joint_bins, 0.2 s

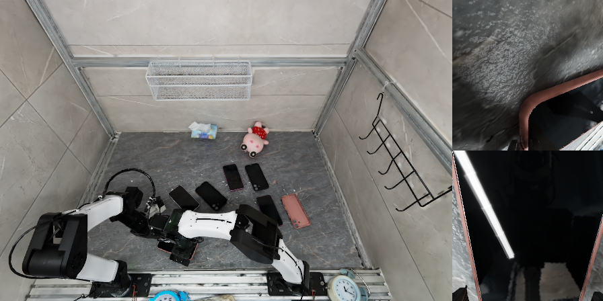R joints 74 123 92 -61 0 2, 116 77 25, -1 -2 -100, 94 -33 0, 84. L joints -4 85 37 -52 31 18, 164 208 22, -19 -51 -84, -27 -80 54, 10. Camera -117 -57 888, 64 -1 -77, -1 -100 0

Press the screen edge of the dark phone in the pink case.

128 128 128 128 128 128 238 128 128 128 128 128 128 25
